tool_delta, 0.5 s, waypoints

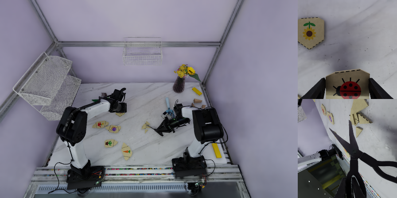R 68 815 388, -86 46 -22, 50 85 -16, 8. L -207 836 562, 1 90 44, 100 -3 2, 67. Camera 904, 0 79 62, 100 0 0

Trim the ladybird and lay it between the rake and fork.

R501499500500500499492 L505421505504495502495
